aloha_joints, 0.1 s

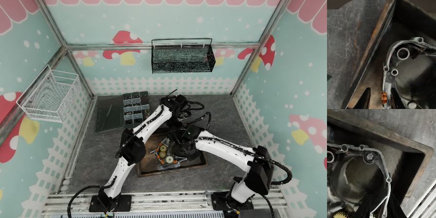R joints 52 97 80 -75 15 115, 212 -98 136, 18 -18 -97, -88 -47 -7, 27. L joints -42 135 137 -82 3 16, 362 -22 135, 9 -14 -99, -84 -55 0, 27. Camera -86 55 886, 62 -2 -79, -1 -100 1
[-0.727, 2.364, 2.387, -1.426, 0.048, 0.278, 0.29, 0.915, 1.686, 1.403, -1.316, 0.262, 2.009, 0.29]

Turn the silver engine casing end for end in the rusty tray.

[-0.739, 2.365, 2.382, -1.425, 0.056, 0.300, 0.30, 0.903, 1.716, 1.411, -1.375, 0.222, 2.030, 0.28]
